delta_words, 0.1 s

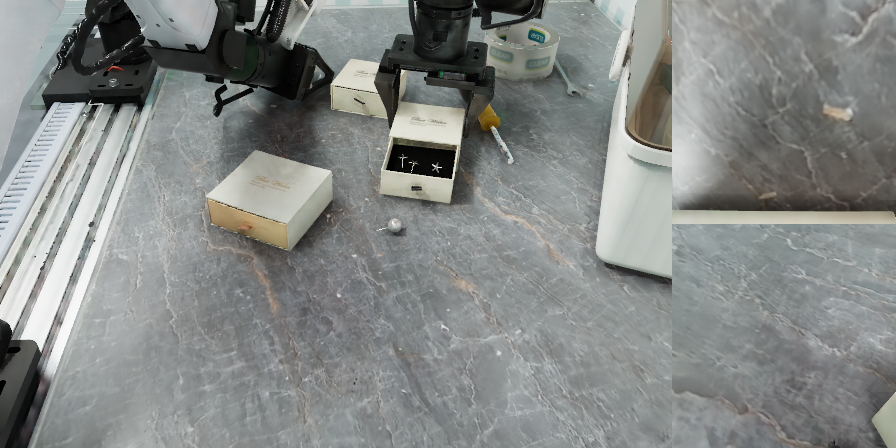R -30 376 768, 58 47 66, 75 -1 -66, 25. L 108 365 623, -2 100 1, 97 2 -23, 79. Camera 388, 0 64 77, 100 1 0

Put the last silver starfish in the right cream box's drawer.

R right 3 down 3 near 2 cw 1 open 1 L tipaway 0 close 2
